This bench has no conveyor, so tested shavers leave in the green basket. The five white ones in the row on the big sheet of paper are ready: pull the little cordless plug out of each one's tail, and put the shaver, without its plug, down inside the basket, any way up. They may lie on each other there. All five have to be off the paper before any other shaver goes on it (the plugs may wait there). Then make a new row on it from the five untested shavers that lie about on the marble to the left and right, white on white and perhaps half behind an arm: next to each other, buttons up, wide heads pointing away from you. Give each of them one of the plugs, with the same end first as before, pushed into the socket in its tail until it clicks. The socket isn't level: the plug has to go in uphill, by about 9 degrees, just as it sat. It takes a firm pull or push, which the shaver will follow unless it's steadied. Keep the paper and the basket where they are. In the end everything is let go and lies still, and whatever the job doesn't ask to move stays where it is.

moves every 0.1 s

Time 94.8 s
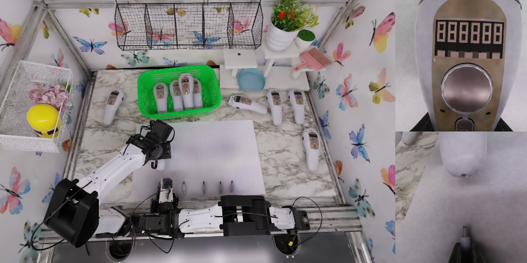C564 R465721293467553578593534515009 L465706328499594533599497510053

R513495499500497490491 L503455498509497501490
R514495499500497489492 L504452507510497500490
R514495499500497489491 L502451515510496501490
R513495499500498490491 L500458514509496501490
R512495499500498490491 L500460521509497501490
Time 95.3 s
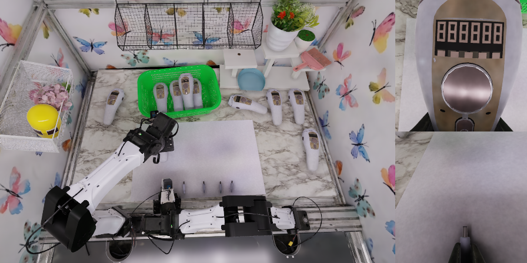C564 R469721293472555579596524517009 L468692333499590544599496511053

R512495499499497490491 L498467525507497502490
R513496499499497490491 L499465532508497502490
R511496499499497492491 L499463539509498502490
R509496499499498494491 L497463541510498502490
R508496499499498495491 L497464542509499502490
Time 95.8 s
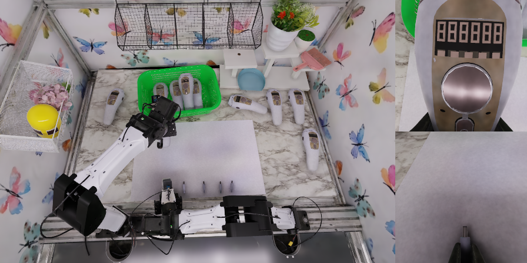C564 R470721293474556579597518519009 L470684346497587550599496514053

R507495500499498496491 L496471529507499502490
R507495500499498496491 L497472530507500502490
R507495500499499497492 L497472532508500502490
R505496500 L498470541509500502490
R503496501 L497472532508500501490
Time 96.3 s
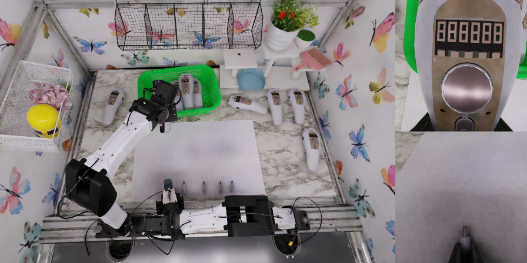C564 R473721293476558578597513520009 L470680360495584553599497514053

R500496501 L498472533508500501490
R498496501 L499472536509500501490
R497496501 L501471545510499500490
R497496501 L499474534508499501490
R497496501 L499478534508499501490
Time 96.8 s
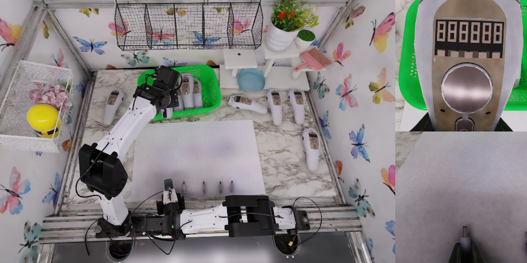C564 R473721292477559578597512520009 L471678374494582557599497515053

R497496501 L499479536508500501490
R497497501 L499480540508500500490
R497497501 L499488542506499500490
R498498501 L499495540504500500490
R498498501 L500493528503500500490
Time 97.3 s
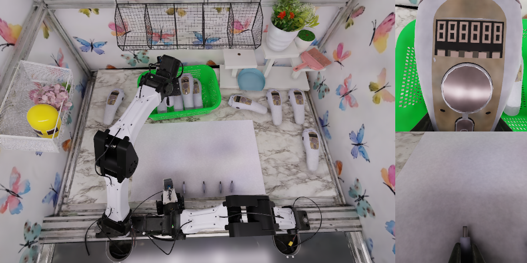C564 R473721292476558578597513520009 L471680389493580560599497516053

R499498501 L500502521501501500490
R499498500 L501508518499501500490
L502505518
L501512515498501499490
L500518509496501499490
